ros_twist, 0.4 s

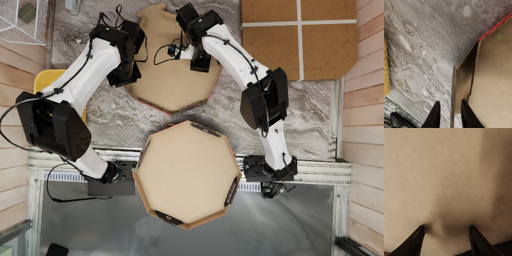R 403 -51 15, 1 -1 -100, 99 -16 1, 60. L 324 234 55, -13 33 -93, 34 -87 -36, 26. Camera 139 -13 739, 2 0 -100, -3 -100 0

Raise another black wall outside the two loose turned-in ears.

right_twist: {linear: {x: 0.000, y: 0.000, z: 0.000}, angular: {x: 0.00, y: 0.00, z: 0.00}}
right_gripper: {position: 0.060}
left_twist: {linear: {x: 0.001, y: -0.001, z: -0.001}, angular: {x: -0.15, y: -0.05, z: 0.00}}
left_gripper: {position: 0.046}
